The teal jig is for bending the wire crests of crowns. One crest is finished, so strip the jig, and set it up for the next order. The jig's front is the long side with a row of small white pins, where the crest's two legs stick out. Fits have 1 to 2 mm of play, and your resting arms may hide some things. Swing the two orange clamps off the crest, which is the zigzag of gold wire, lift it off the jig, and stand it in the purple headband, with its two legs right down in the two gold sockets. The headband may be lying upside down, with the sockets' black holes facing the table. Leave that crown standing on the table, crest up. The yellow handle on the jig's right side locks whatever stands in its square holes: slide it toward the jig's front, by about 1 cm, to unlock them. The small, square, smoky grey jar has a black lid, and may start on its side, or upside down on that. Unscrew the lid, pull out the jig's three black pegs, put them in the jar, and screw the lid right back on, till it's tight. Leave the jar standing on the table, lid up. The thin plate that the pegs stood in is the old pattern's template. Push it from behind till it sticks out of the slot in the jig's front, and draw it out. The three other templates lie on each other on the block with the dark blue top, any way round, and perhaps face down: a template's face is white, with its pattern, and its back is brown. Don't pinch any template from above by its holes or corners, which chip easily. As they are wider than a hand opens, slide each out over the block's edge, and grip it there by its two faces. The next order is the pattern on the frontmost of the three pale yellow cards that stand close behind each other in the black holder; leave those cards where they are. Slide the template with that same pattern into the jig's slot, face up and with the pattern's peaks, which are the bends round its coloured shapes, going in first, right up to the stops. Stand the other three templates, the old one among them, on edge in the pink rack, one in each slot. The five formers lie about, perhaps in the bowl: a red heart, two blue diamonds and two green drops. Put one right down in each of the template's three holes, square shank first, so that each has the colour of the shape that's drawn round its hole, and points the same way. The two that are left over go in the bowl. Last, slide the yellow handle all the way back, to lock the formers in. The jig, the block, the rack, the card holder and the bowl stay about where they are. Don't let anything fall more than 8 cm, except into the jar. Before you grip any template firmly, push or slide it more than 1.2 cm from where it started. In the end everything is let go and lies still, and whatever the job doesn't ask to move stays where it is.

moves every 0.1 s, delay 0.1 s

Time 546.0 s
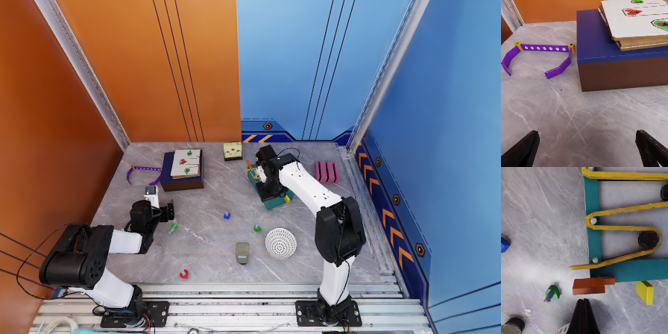C549 R518682382490597524590499543000 L411702386491546589600508506092

R496467521512478496500
R496478525511477495500
R500495516506483495500
R498501520506483495500
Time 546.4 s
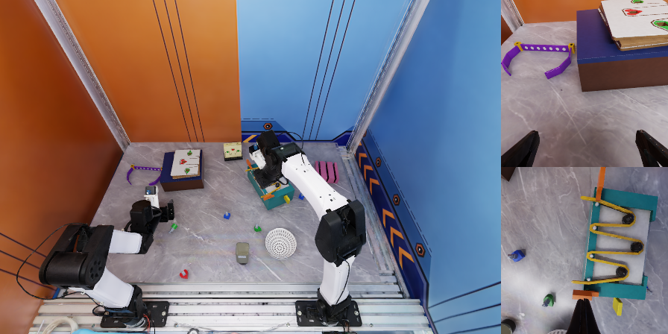C549 R514670392483591537579490560000 L411702386491546589600508506092

R496500523508481495500
R492496532511478495500
R490494536514476496500
R490496536514476496500
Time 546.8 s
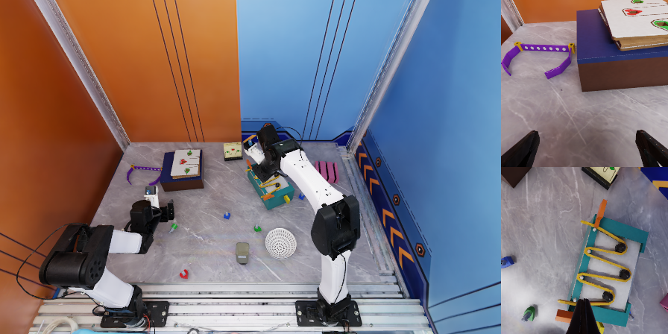C549 R511669401479588543567481571000 L411702386491546589600508506092

R490499536515475496500
R489501536515475496500
R488502537515475496500
R487504536515475497500
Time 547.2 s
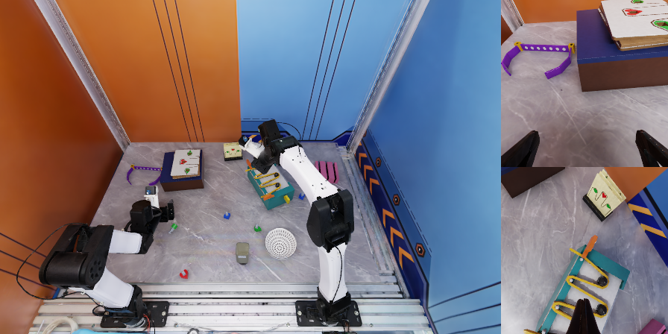C549 R507669414469580551547467582000 L411702386491546589600508506092

R487506536515475497500
R488509535515475497500
R488510535515475497500
R488514534515476497500
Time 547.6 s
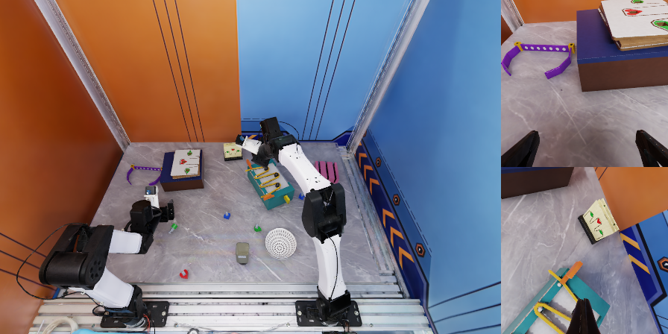C549 R504671424460574553529455584000 L411702386491546589600508506092

R489516532514477497500
R492512521510483498500
R494512518507486498500
R496511515506489499500
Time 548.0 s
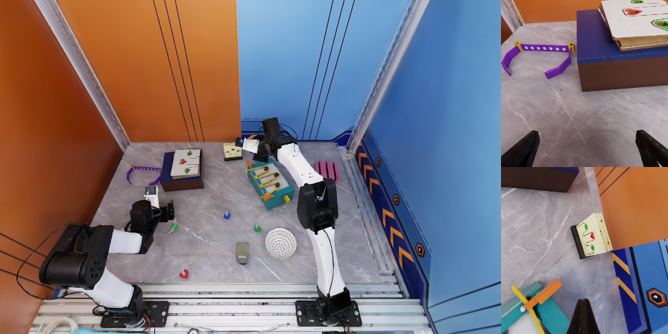C549 R501677433452569554513445583000 L411702386491546589600508506092

R496511516505490499500
R499515512503492499500
R500514508501494499500
R500512505501495499500
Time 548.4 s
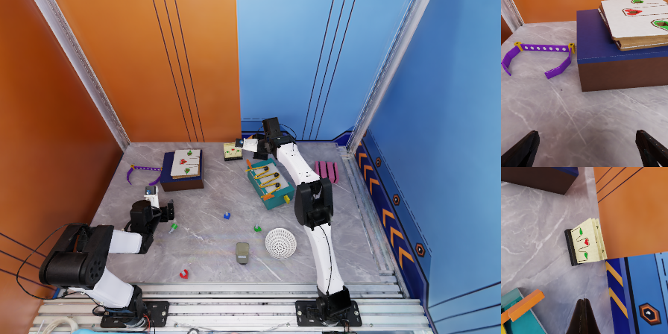C549 R500679439448566554506440580000 L411702386491546589600508506092

R500509505501496500500
R500508505501496500500
R501510506500496500500
R501511506500497499500
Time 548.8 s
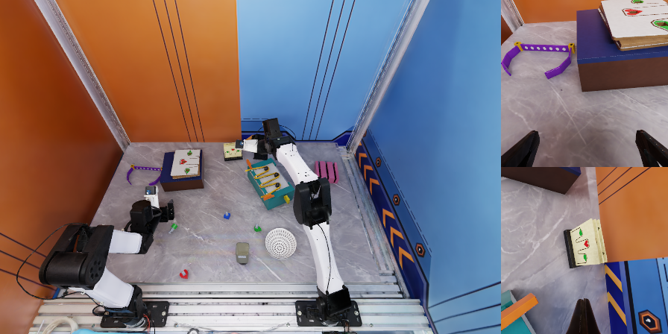C549 R499680441446565554503438578000 L411702386491546589600508506092

R502512504499497499500
R502512500498498499500
R502510498498498500500
R503508497
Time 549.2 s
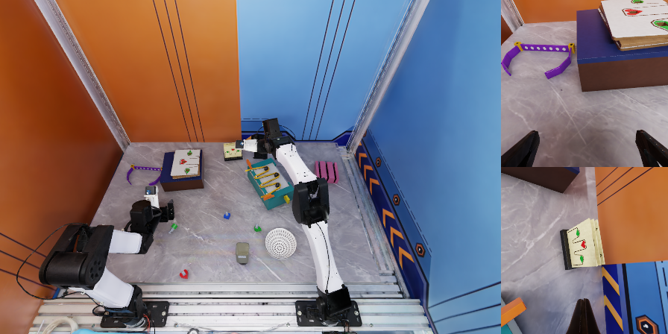C549 R499681442445564554501436577000 L411702386491546589600508506092

R503508497
R504509497497500499500
R504510496496500499500
R503510496496500499500
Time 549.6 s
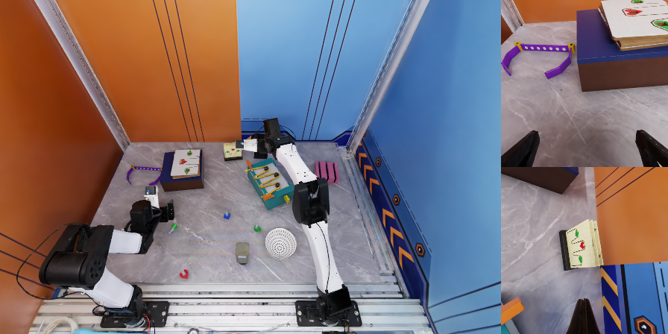C549 R499681443445563554501435576000 L411702386491546589600508506092

R503510496496500499500
R502509496496500499500
R501508497497500499500
R500507498
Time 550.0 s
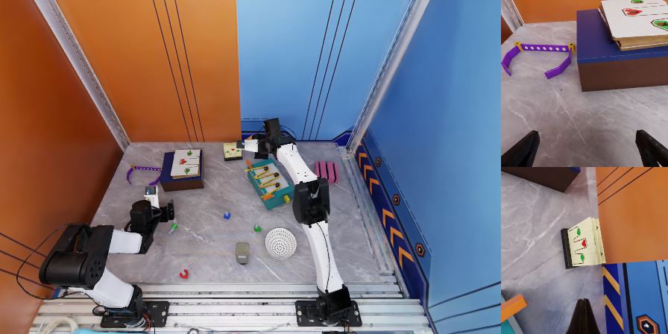C549 R499682442445565553501437578000 L411702386491546589600508506092

R500505499
R499503499
hold
hold
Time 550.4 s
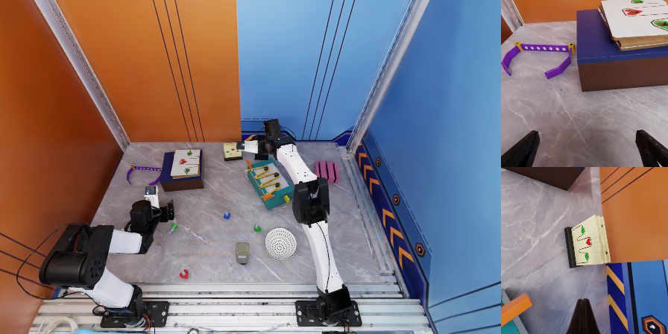C549 R500684442445566552501438579000 L411702386491546589600508506092

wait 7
R502505494496500499500
R504510489493500498500
R505513485490500497500
R504512485491500497500
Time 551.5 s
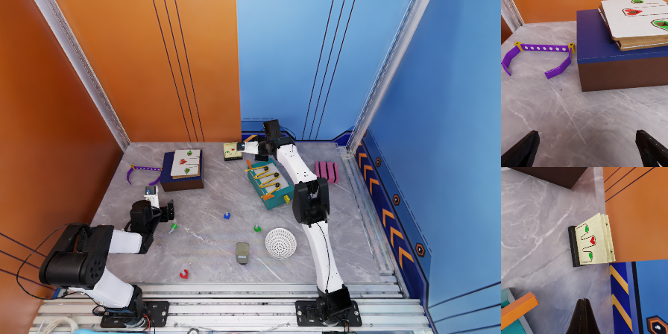C549 R500686440446568549500442581000 L411702386491546589600508506092

R503510486492500497500
R503509488493500498500
R503508488493500498500
R503508489493500498500
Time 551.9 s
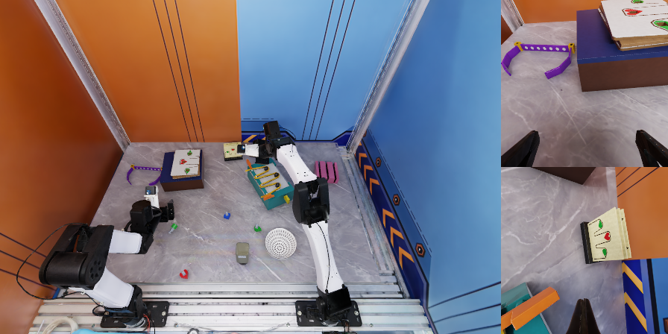C549 R501689437447572545499447585000 L411702386491546589600508506092

R503507489493500498500
R503506489494500498500
R502505491495500498500
R501503493496500499500
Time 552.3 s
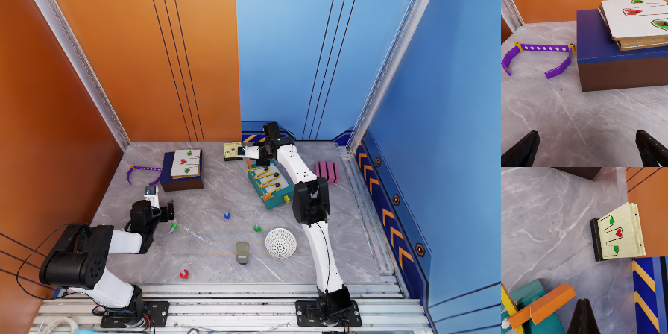C549 R502690435449575541498451587000 L411702386491546589600508506092

R502502495497500499500
R502501496
R501501497
R501500497
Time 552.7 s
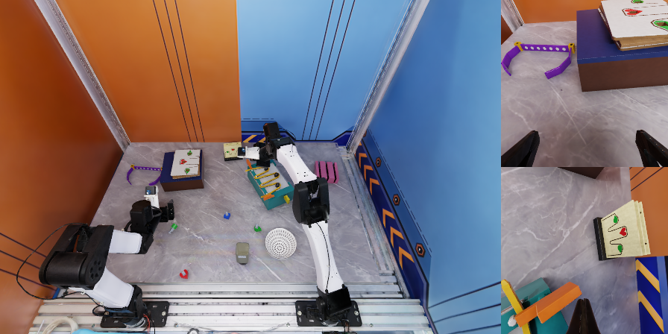C549 R502691434449576540498452588000 L411702386491546589600508506092

R501500497
R501500498
hold
hold
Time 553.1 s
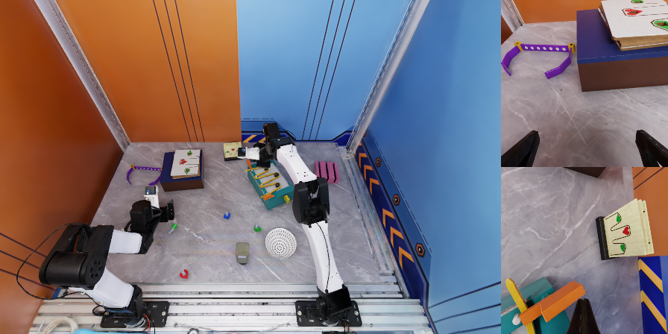C549 R502692433449577539498454589000 L411702386491546589600508506092

R500498501
R500498501
R499497501
R499497502
R495497501
R491496500502501500500
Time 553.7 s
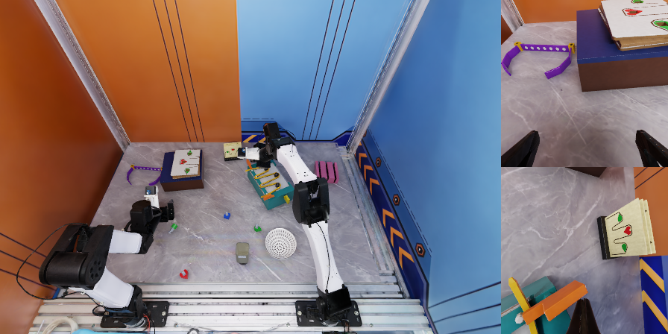C549 R502691433449577539498454589000 L411702386491546589600508506092

R490500496500501500500
R490503493
R490503494
R490500494499502499500
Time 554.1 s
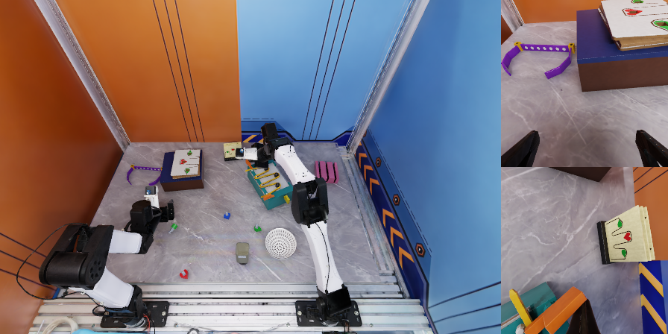C549 R500693433450577539498454589000 L411702386491546589600508506092

R485493493
R482493493
R480493493
R480496493
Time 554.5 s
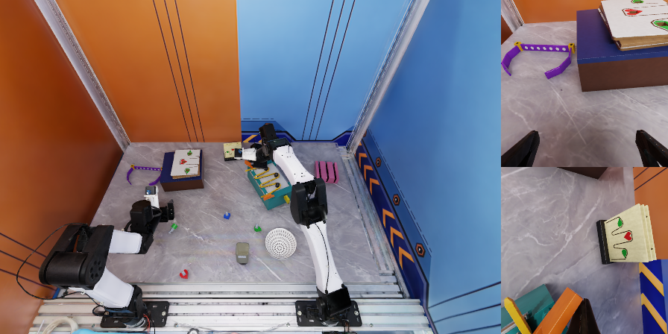C549 R497690433450576541498452588000 L411702386491546589600508506092

R484502494
R489507496497501500500
R493509498496502500500
R493509498496502500500
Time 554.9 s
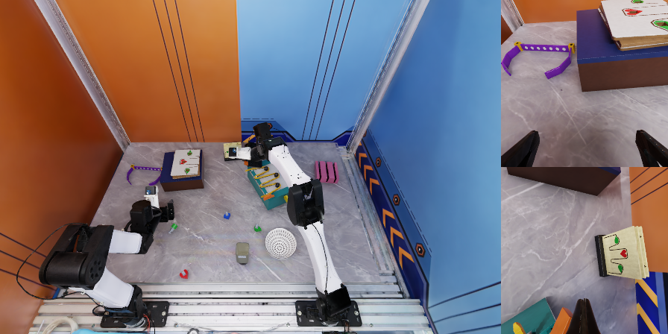C549 R493689432449576540497452588000 L411702386491546589600508506092

R491507498498502500500
R490505498
R491504499
R493504498
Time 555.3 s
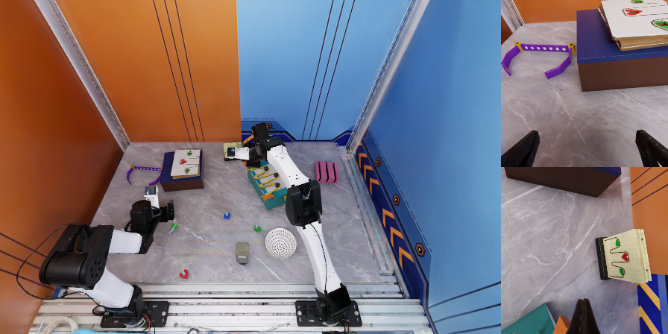C549 R490689432448576540497452588000 L411702386491546589600508506092

R497505497
R500506496
R500506495
R501505493
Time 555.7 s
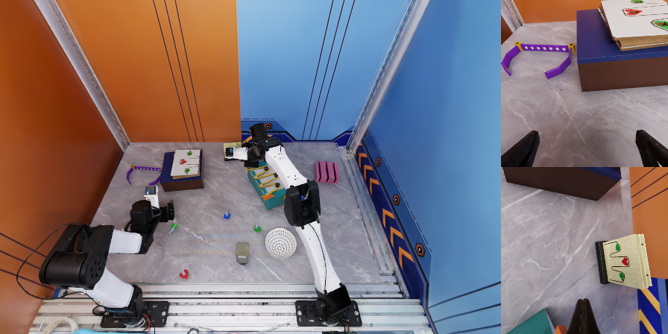C549 R490691433448575541498451587000 L411702386491546589600508506092

R501501491
R501500489497501499500
R501500489496501499500
R501500489495501499500
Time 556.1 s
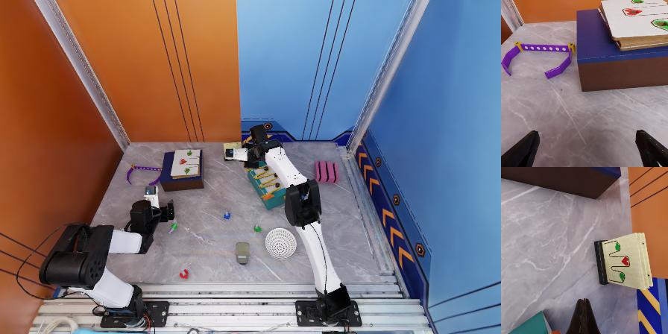C549 R490691433448575542498450587000 L411702386491546589600508506092

R501500488495501499500
R501500489496501499500
R501500489496501499500
R501501490496501499500
R499502491496500499500
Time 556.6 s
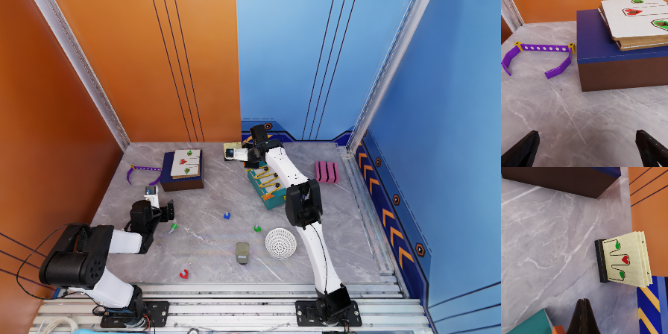C549 R490690432449575542499451587000 L411702386491546589600508506092

R499503493497500499500
R498503495
R498502495
R498503496
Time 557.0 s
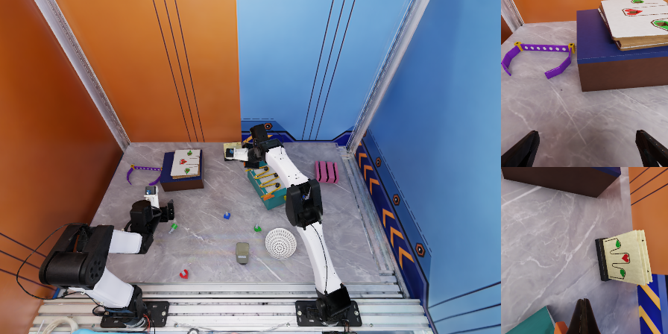C549 R491690432450576542499451587000 L411702386491546589600508506092

R498503496
R498503496
R498503496
R498503496
R498503497
R498503498
R499504500
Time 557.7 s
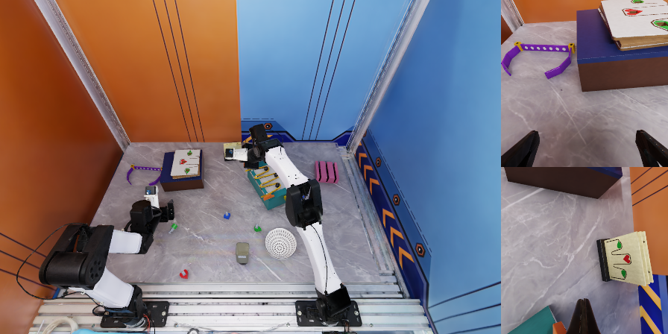C549 R490690430450576541499452588000 L411702386491546589600508506092

R501504502
R503504504
R504503505
R504503505
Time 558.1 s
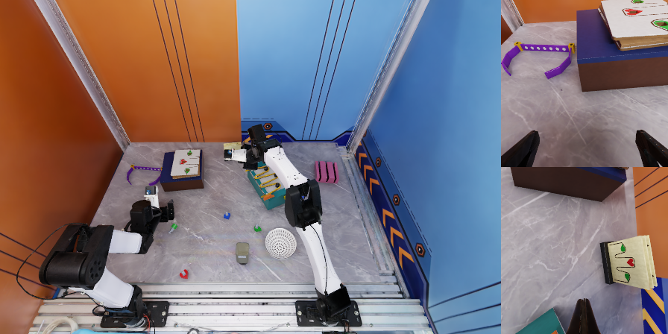C549 R489690429449577539498453588000 L411702386491546588600508506091

R501501508501500501500 L495506496492497498492
R498500511502499502500 L490511492484495496492
R495495518506499503500 L482502497479490494484
R493490525510500504500 L475490503479487492484
R492484530514500505500 L470485507479484491484
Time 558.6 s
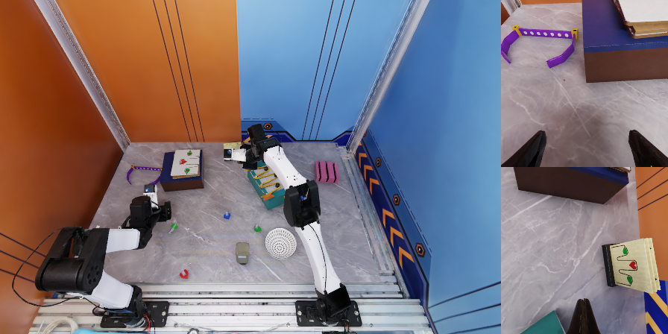C549 R488690430448577538497455589000 L407701388488557581599505511072

R492477533518500506500 L468487506478483490484
R493474531517500506500 L477497498480487492484
R492470532519501506500 L477502499479487492484
R491468534520501506500 L475507500477486491484
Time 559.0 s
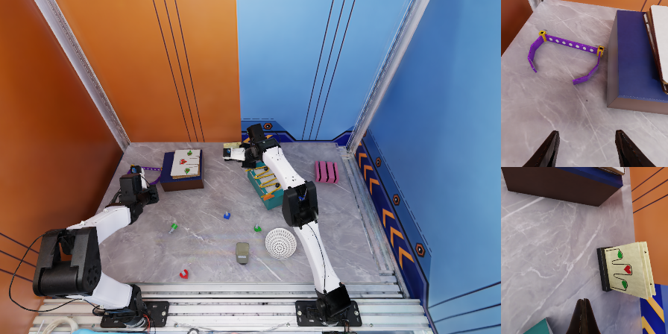C549 R486690433446574540498451587000 L398692393482568571597500524048

R493469531519501506500 L470504507477484490484
R495471529517501505500 L468498510479483490484
R497473525516501504500 L471502507479484491490
R497474523515501504500 L473508503478484490500
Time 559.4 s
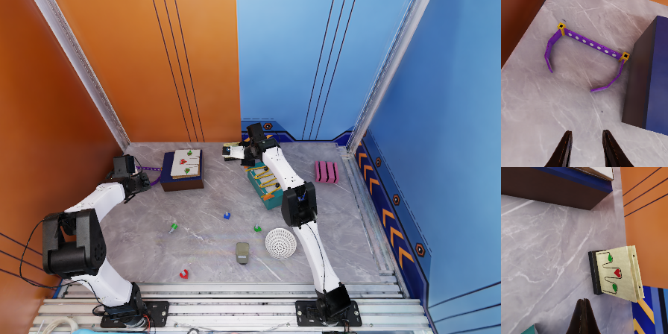C549 R485689435445572543499448585000 L388689402478579557592497539026

R498475522514501504500 L475513500478485491500
R498476521514501504500 L475514499478485491500
R497477519513501503500 L477515499479486491500
R498479516511501503500 L479515499480487491500
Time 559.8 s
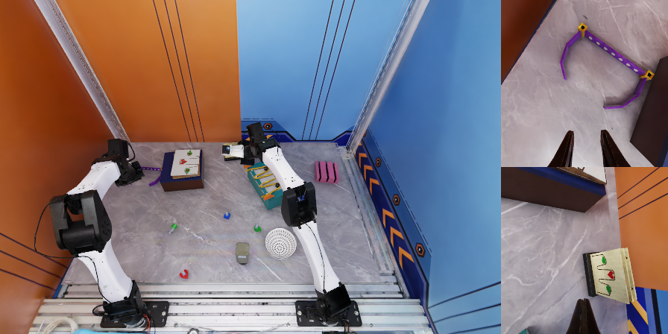C549 R484686437444568547500443582000 L378690410478589540585497553026

R499483513509501502500 L481517497481488491500
R500486510507501501500 L483518495481488492500
R501489507505501501500 L485518496484489492500
R502492505503501500500 L486518497485490493500
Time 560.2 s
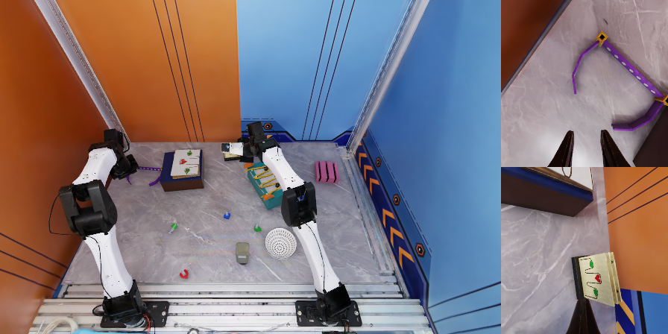C549 R484684440443565550501439579000 L371693416480594528579499562026

R502494503 L488518498489492494500
R502495501 L490517498491494496500
L494516496493496496500
R501503498 L495513498494496497500
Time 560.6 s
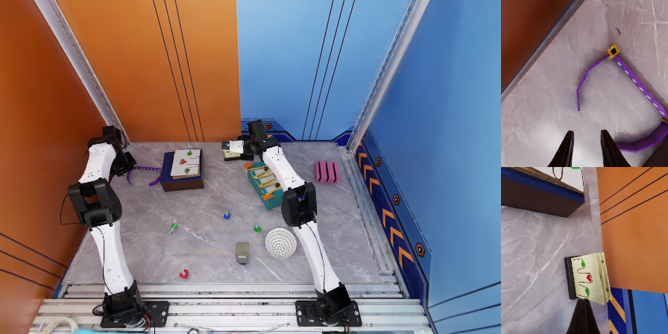C549 R484682441443563552501437578000 L367696419480595524576499565026

R501503498 L497510496495497497500
R500503498 L498512493494497497500
R500503498 L499514489494498497500
R500503498 L498516490494498497500
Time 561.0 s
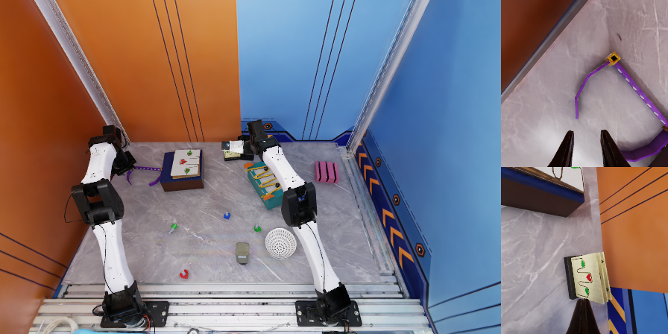C549 R484682441443563552501437578000 L366697421480595524575499566026

R500503498 L498517490494498497500
R500502499 L498520490493498497500
R500502499 L499520491494498498500
L500517492494498498500
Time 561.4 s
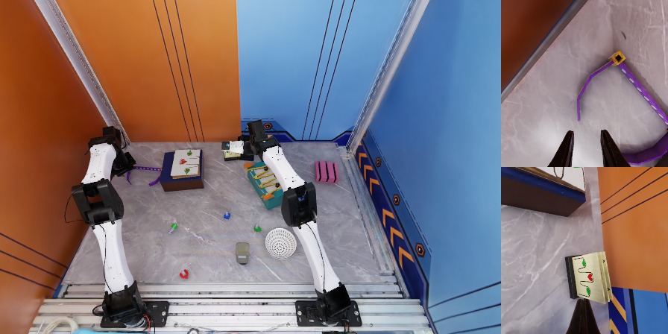C549 R484682440443564552501438578000 L366700420481596522575499566026

L500512492495498498500
L500511492495498498500
L500510492496499498500
L500508492496499498500
